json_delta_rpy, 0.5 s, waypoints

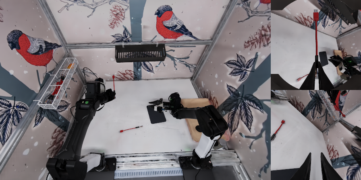R 362 -40 151, 22 96 -16, 69 -4 72, 25. L 352 213 304, 70 -41 -59, -3 -84 54, 7. Camera -101 73 891, 64 0 -77, -2 -100 -1

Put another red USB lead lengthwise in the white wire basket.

{"right": {"position": {"x": 57.7, "y": 4.1, "z": -36.6}, "rotation": {"roll": -10.3, "pitch": 35.1, "yaw": -21.2}, "grip": 0.29}, "left": {"position": {"x": -33.9, "y": 120.8, "z": 37.8}, "rotation": {"roll": 35.7, "pitch": 8.0, "yaw": 5.0}, "grip": 0.00}}
